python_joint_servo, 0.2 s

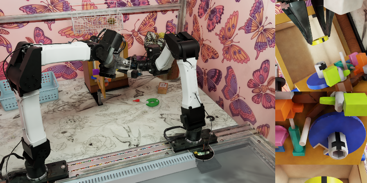R joints 6 112 57 48 -69 -95, 419 -101 195, 25 97 -3, 4 2 100, 35. L joints -61 94 82 -28 -35 75, 307 -43 265, 80 -27 -53, -44 33 -83, 82. Camera -685 148 715, 82 -26 -51, -30 -95 0
right.servo_j([0.108, 1.954, 0.987, 0.845, -1.210, -1.651])
right.gripper.move(0.035)
left.servo_j([-1.059, 1.642, 1.436, -0.493, -0.605, 1.310])
left.gripper.move(0.082)

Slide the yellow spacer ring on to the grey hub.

right.servo_j([0.114, 1.952, 1.009, 0.903, -1.224, -1.607])
right.gripper.move(0.000)
